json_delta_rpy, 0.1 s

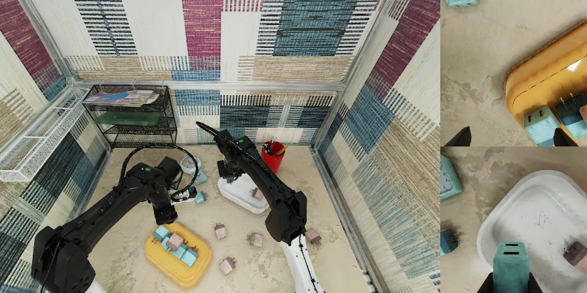R 453 -74 140, 26 4 -96, 16 -99 1, 27. L 292 157 143, 6 -4 -100, -94 -35 -5, 74. Camera -44 -18 840, 69 -2 -73, -2 -100 1

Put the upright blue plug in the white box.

{"right": {"position": {"x": 10.9, "y": -7.0, "z": -3.9}, "rotation": {"roll": 0.2, "pitch": -0.4, "yaw": 1.8}, "grip": 0.00}, "left": {"position": {"x": -1.2, "y": -13.2, "z": -3.7}, "rotation": {"roll": 0.1, "pitch": 0.3, "yaw": -1.0}, "grip": 0.82}}
